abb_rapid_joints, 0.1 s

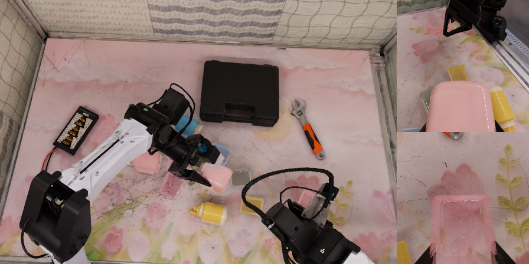R joints 49 59 35 -57 34 73, 178 -243 95, 50 -28 -82, -47 -88 2, 54. L joints -30 111 85 -59 57 81, 257 -2 161, -38 -76 -52, -91 42 4, 54. Camera 77 22 911, 35 1 -94, 5 -100 0
T_ROB_R: MoveAbsJ [48.6,58.6,34.6,-56.7,34.4,73.3], vmax, fine, tool0;
T_ROB_R: g_MoveTo 54.2;
T_ROB_L: MoveAbsJ [-30.0,110.5,85.3,-59.4,57.0,81.2], vmax, fine, tool0;
T_ROB_L: g_MoveTo 54.0;

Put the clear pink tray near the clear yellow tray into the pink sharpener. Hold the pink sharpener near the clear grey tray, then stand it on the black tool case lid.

T_ROB_R: MoveAbsJ [52.2,54.8,34.0,-53.8,32.9,63.5], vmax, fine, tool0;
T_ROB_R: g_MoveTo 13.1;
T_ROB_L: MoveAbsJ [-27.0,105.9,81.2,-69.0,61.2,94.9], vmax, fine, tool0;
T_ROB_L: g_MoveTo 12.7;
